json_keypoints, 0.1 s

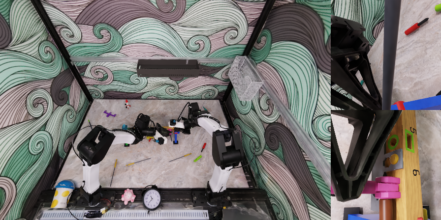R 366 -127 119, 13 65 -75, 97 6 22, 11. L 332 -86 131, 8 -96 -28, -51 20 -84, 15. Camera -134 -53 896, 65 -1 -76, 0 -100 1
{"right": {"points": [350.3, -205.3, 208.4, 350.7, -128.0, 115.3, 380.9, -126.2, 122.1]}, "left": {"points": [322.5, 28.6, 163.8, 323.0, -82.8, 115.9, 341.0, -89.9, 145.5]}}

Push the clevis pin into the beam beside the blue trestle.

{"right": {"points": [350.6, -204.4, 208.6, 344.3, -127.3, 114.1, 387.9, -124.8, 123.9]}, "left": {"points": [322.4, 28.8, 164.2, 317.3, -80.5, 107.5, 346.0, -91.8, 154.6]}}
